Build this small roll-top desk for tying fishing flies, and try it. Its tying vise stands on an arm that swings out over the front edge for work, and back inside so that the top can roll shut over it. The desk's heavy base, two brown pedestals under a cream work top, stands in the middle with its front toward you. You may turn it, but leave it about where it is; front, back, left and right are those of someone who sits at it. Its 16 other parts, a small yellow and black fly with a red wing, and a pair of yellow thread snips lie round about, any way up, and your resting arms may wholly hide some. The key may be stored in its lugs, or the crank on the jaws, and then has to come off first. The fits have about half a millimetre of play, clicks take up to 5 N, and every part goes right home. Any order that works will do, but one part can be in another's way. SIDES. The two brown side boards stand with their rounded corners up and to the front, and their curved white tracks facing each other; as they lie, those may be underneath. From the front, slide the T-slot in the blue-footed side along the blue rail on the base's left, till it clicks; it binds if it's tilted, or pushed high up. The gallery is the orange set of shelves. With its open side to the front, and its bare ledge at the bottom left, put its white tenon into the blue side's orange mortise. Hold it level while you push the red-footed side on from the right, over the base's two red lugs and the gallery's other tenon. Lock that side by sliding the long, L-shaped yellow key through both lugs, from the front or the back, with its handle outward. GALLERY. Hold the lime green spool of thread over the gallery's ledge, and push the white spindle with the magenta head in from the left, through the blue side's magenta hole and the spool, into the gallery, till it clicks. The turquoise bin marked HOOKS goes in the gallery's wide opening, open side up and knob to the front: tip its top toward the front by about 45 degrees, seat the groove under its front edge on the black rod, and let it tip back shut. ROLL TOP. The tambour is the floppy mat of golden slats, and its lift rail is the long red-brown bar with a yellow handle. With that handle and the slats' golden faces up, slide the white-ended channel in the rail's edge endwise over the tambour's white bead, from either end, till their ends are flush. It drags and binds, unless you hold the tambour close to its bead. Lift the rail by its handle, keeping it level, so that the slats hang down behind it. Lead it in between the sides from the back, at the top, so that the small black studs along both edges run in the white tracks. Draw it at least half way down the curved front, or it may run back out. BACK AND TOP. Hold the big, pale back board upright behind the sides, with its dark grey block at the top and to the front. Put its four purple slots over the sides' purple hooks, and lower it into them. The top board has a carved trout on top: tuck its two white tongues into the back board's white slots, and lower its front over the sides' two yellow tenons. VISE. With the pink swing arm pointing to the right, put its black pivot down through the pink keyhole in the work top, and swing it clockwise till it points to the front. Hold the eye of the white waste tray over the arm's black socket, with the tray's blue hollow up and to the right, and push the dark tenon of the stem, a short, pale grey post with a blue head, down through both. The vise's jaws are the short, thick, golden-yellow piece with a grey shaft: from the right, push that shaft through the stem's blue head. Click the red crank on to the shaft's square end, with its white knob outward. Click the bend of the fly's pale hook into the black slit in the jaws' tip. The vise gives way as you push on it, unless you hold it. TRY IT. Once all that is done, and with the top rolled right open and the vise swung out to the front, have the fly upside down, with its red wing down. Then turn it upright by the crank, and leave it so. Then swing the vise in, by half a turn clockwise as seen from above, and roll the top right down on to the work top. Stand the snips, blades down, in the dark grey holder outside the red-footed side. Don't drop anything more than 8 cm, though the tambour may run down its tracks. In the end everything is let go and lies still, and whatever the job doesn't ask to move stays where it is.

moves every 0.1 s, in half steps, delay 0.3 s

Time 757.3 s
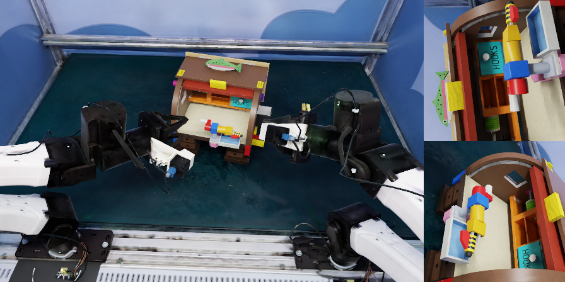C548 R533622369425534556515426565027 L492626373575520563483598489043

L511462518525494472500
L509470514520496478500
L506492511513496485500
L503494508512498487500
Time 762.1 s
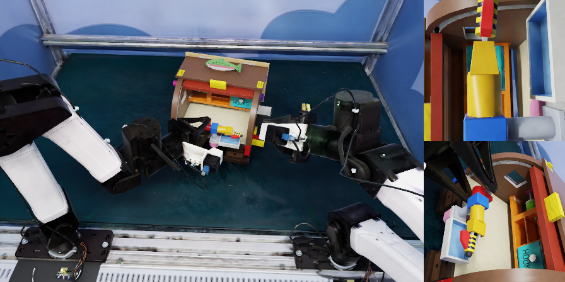C548 R533622369425534556515426565027 L505637387572506570495600496038

L500498500501500501485
L500498500501500501485
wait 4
L499508499497500503490
L497518497492500506490
L497520497492500506490
L497526497488500508490
L496532496485500511490
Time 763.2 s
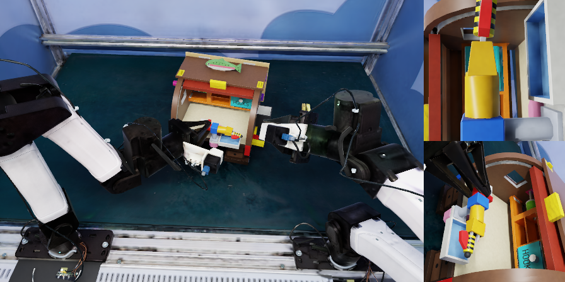C548 R533622369425534556515426565027 L505637387572507570495600495017

L496532496482500511490
L494532495481500509490
L494534495479500511490
L494534495479500511490
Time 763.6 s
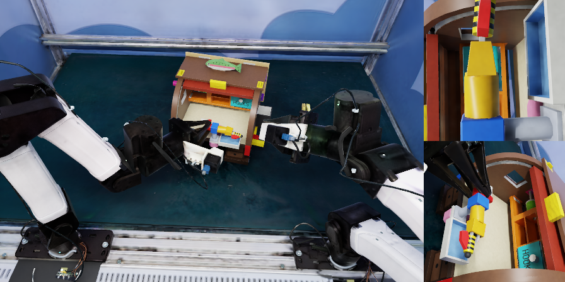C548 R533622369425534556515426565027 L505637387571509569493600494017

L495534493479500511490
L494536495479500511490
L493536493476502511490
L493536493476502511490
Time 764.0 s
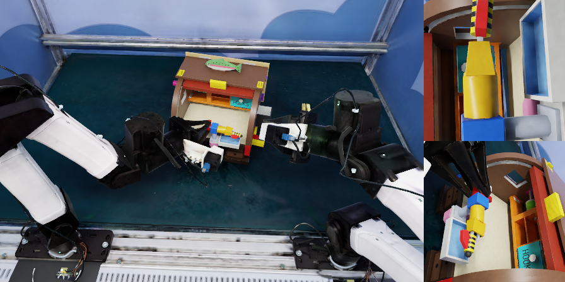C548 R533622369425534556515426565027 L505637387571515569491599488017

L492538490476502511490
L492540490478500512490
L492540490477500514490
L492540490475500513490
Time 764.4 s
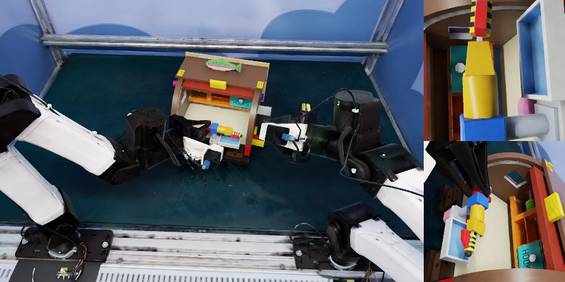C548 R533622369425534556515426565027 L505637387571519568490598483017

L491542489475500513490
L491542489475500513490
L491542489474502514490
L489544488474502514490
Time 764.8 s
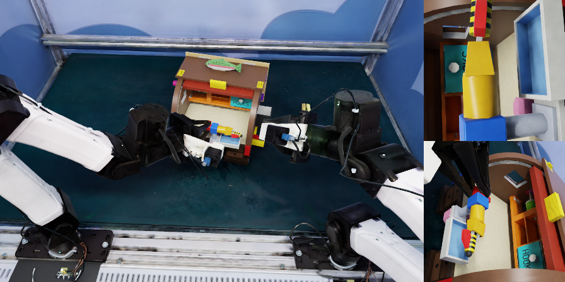C548 R533622369425534556515426565027 L505638387570524567488597477017

L489542488474502514490
L488542486474500514490
L488542486474500514490
L488542486472500513490
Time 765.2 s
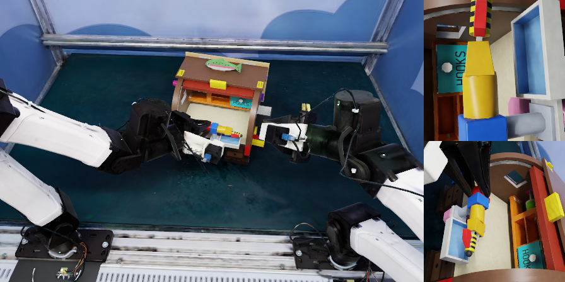C548 R533622369425534556515426565027 L505638387570530565487595471017

L488542486472502513490
L489542485472502513490
L488540484471500514490
L488540484471500514490
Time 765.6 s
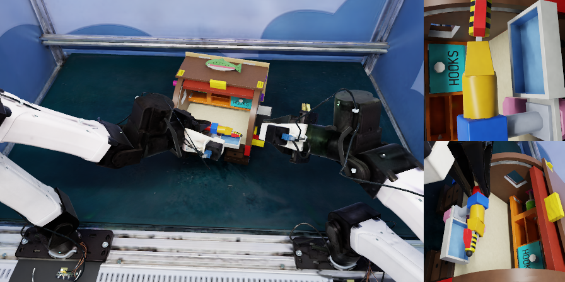C548 R533622369425534556515426565027 L505638387569536563485592464017

L486540482471500514490
L486540482471502514490
L486540482471502514490
L486538482471502514490
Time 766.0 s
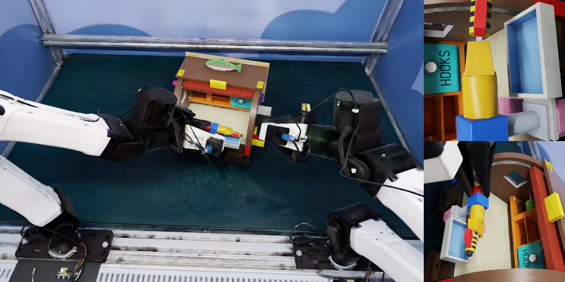C548 R533622369425534556515426565027 L505638387568543560483588457017

L486538482471500514490
L486538479469500513490
L486538482469500513490
L486536482469500513490
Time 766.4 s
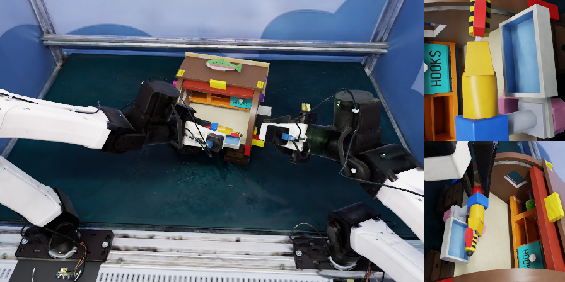C548 R533622369425534556515426565027 L505639387567549556480584450017

L486536482475500513490
L488536484479500511490
L489536485483500509490
L489536485486500509490
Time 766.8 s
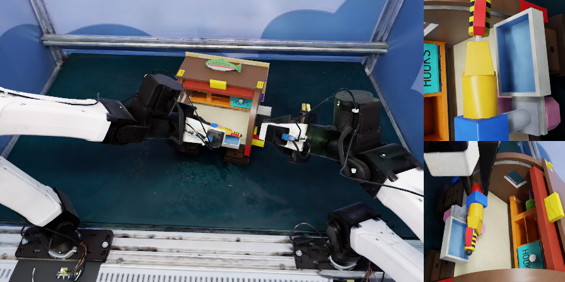C548 R533622369425534556515426565027 L504639386566555552479579443017

L491536486486502509490
L489536488486502509490
L491536486488502511490
L491534486489502509490
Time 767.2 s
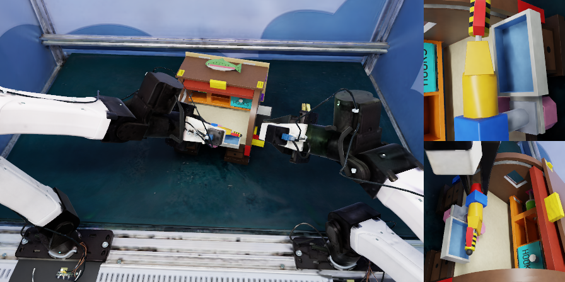C548 R533622369425534556515426565027 L504639386565556551479578442017

L489532488491500510490
L491530489492502509490
L491528489492502509490
L491528489493502507490
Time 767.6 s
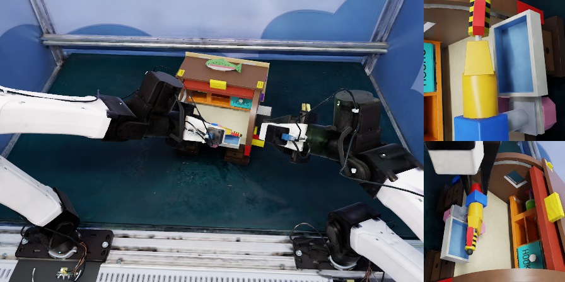C548 R533622369425534556515426565027 L504639386566556551480578440017

L491528489493502507490
L491528489493502507490
L491526489493502507490
L491526489495502509490
L491526489495500509490
L490526491495500509490
L488526492495500509490
L488526492495500509490
L488526492495500509490
L490526491489500509490
L490526491484500512490
L488526489478500512490
L489526485475502513490
L489524482475502513490
L489524482475502513490
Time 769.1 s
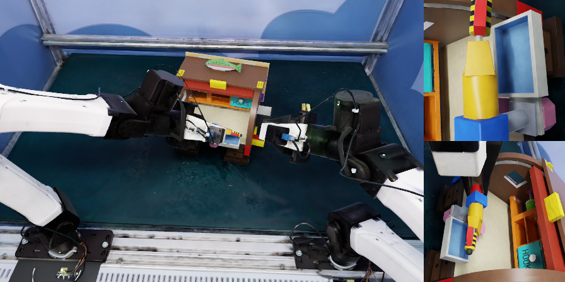C548 R533622369425534556515426565027 L505639386565558549479576438017

L489524482475502513490
L488522484474502511490
L488522481474502511490
L488522481474500511490
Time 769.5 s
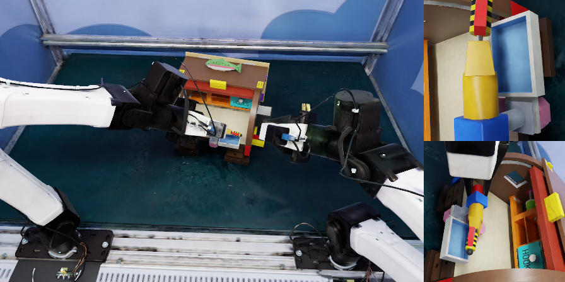C548 R533622369425534556515426565027 L505639386563564544477569432017

L488520481474500511490
L488520481472500513490
L488520481472500513490
L488518481472502513490
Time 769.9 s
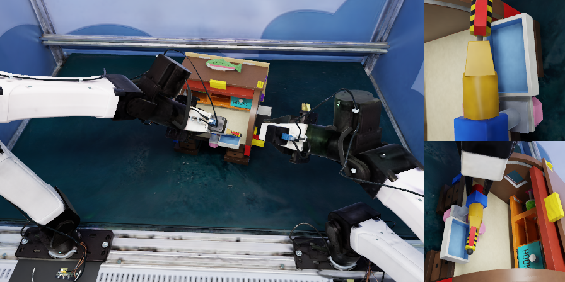C548 R533622369425534556515426565027 L505639386561570537475562425017

L486518482474500511490
L486516482474500511490
L488516481474500511490
L486514482475500513490
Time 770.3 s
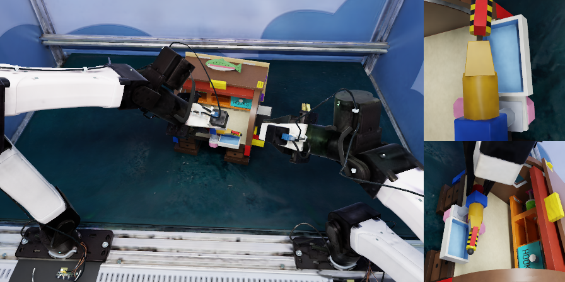C548 R533622369425534556515426565027 L504640386559575530474553419017

L486514482475500513490
L488512484475500513490
L488512484474500511490
L488510484474500511490
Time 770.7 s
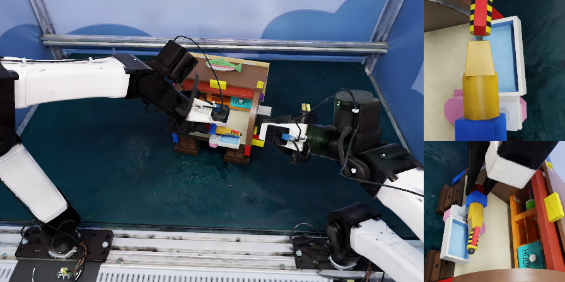C548 R533622369425534556515426565027 L504640385557579522473543414017

L488510484474500511490
L488508484475500513490
L488506484476500511490
L488506484476500511490
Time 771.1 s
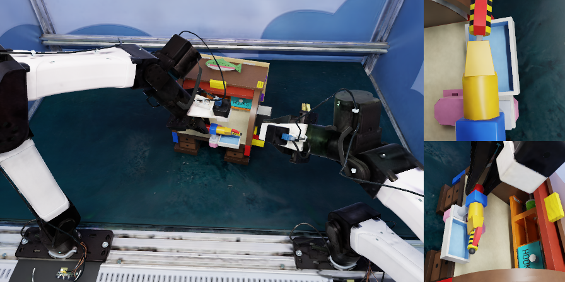C548 R533622369425534556515426565028 L504640385554583512472531409017

L488506484476500511490
L488504484476502511490
L489502485476502511490
L489502485476502511490
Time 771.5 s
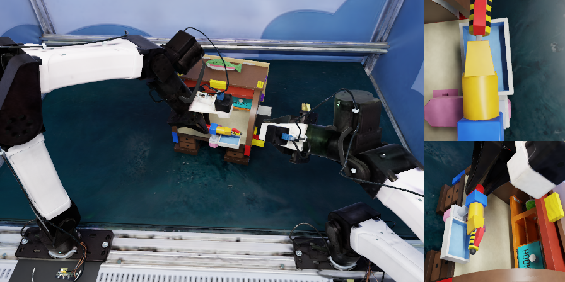C548 R533622369425534556515426565028 L504640385551586503471520406017

L491500489478500510490
L494498495482500508490
L496498499486500506490
L497498503490500505490
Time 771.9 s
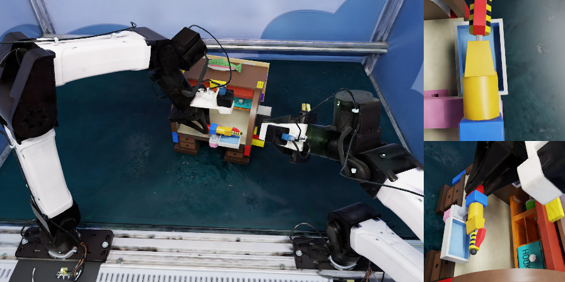C548 R533622369425534556515426565028 L504641384549587495471510405017

L500496508
L502496513
L502496513
L502496513507502501490
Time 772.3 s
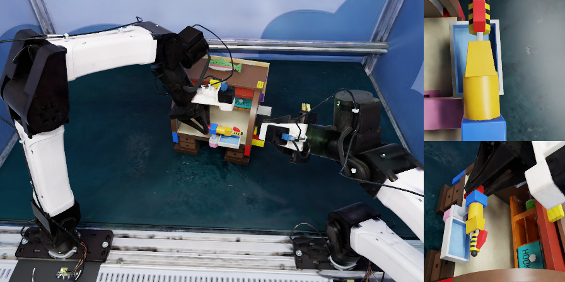C548 R533622369425534556515426565028 L504641384547587486472500404017

L502496513508502500490
L502496513508502500490
L502496513508502500490
L502496513508502500490
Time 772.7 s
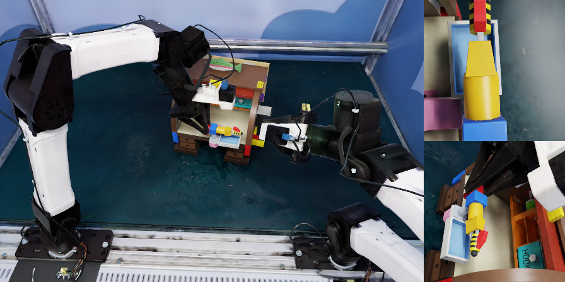C548 R533622369425534556515426565028 L504641384546587484472497404017

L502496513508502500490
L502496513508502500490
L502496513508500500490
L503496511508500500490
L503496511508500500490
L503496511508500500490
L505496510507500498490
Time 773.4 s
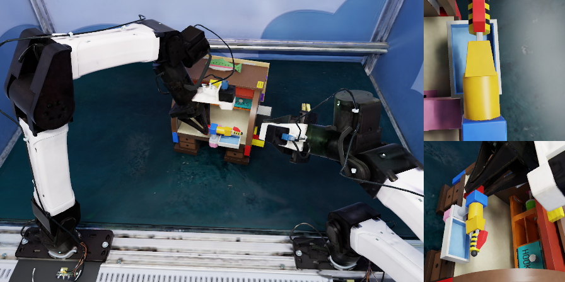C548 R533622369425534556515426565028 L504641384546588484471498404017

L505496510507500498490
L505496507
L505496507
L503496506
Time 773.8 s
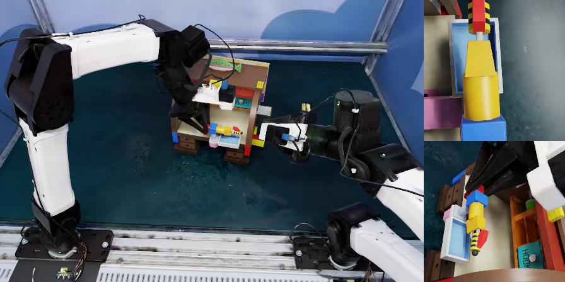C548 R533622369425534556515426565028 L504641384545588485471498404017

L502496504
L502496504
L502496504
L502496504
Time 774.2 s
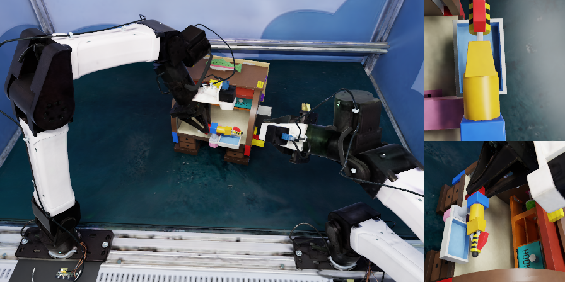C548 R533622369425534556515426565028 L504641385545588486471500404017

L501496501
hold
L500498500500498500514
L500498500500498500514
L500498500499500499512
L504494496497500494500
L505494494495500493500
L507494493495500493500
L508492494497502494500
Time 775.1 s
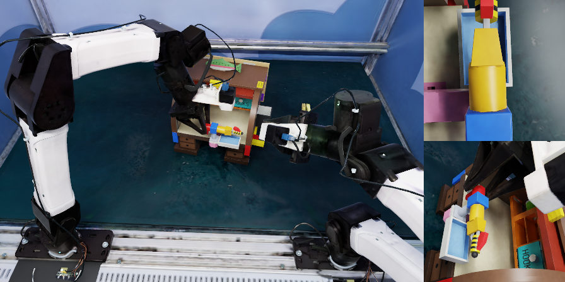C548 R533622369425534556515426565028 L503641386543590488472501404029

L508490494497502494500
L506492497
L504492498
L503494500
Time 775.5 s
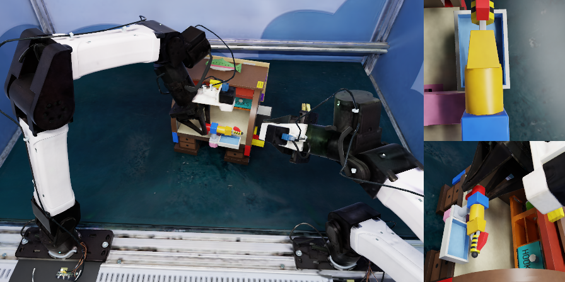C548 R533622369425534556515426565028 L503642385544589487471500404029

L501494501
L500496503
L500496503
L503496503
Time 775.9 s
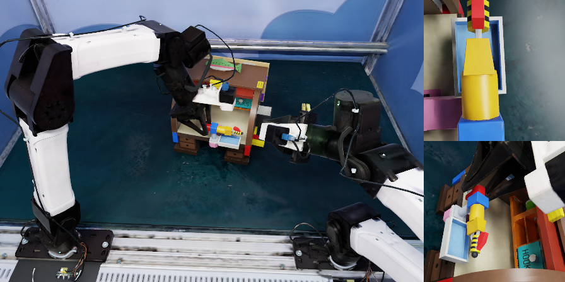C548 R533622369425534556515426565028 L504641385545588486471500404029

L503496503
L500496503
hold
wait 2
R494498503490500499512 L489476503
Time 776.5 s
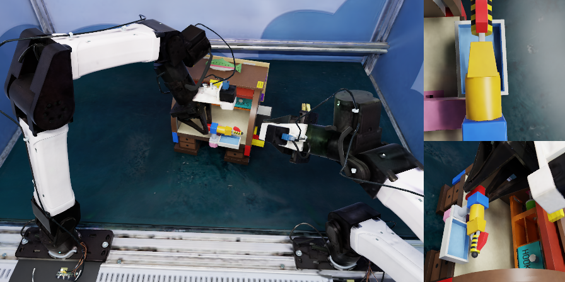C548 R533622369425534556515426565028 L504641385545588486471500404029

R490494508483502498512 L475452507
R486490509474502498506 L453438498501496501500
R486488509473504497500 L433440485500492503500
R492492506477504498500 L436458475497494503500
R493496505480504498500 L428472481499488504500
